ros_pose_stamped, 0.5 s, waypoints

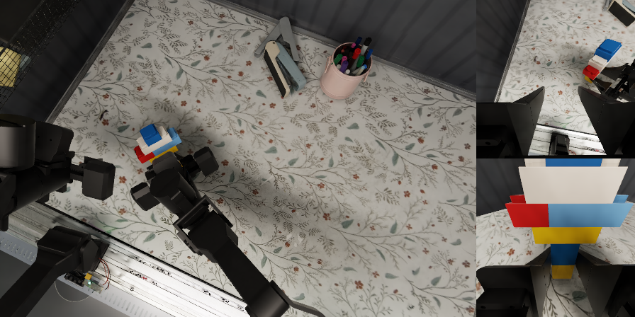R 259 227 64, 49 70 -52, 82 -57 0, 28. L 178 334 180, 52 10 -85, 17 -99 -1, 54. Camera 152 4 743, 25 11 -96, 41 -91 0
right_pose: {position: {x: 0.2588, y: 0.2272, z: 0.0641}, orientation: {x: -0.771, y: -0.404, z: -0.437, w: 0.226}}
right_gripper: {position: 0.0282}
left_pose: {position: {x: 0.1775, y: 0.3345, z: 0.1804}, orientation: {x: -0.959, y: -0.079, z: -0.271, w: 0.027}}
left_gripper: {position: 0.0536}

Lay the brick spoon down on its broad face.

right_pose: {position: {x: 0.2132, y: 0.1350, z: 0.0615}, orientation: {x: -0.854, y: -0.467, z: -0.204, w: 0.108}}
right_gripper: {position: 0.0000}
left_pose: {position: {x: 0.1775, y: 0.3346, z: 0.1805}, orientation: {x: -0.959, y: -0.079, z: -0.271, w: 0.028}}
left_gripper: {position: 0.0542}
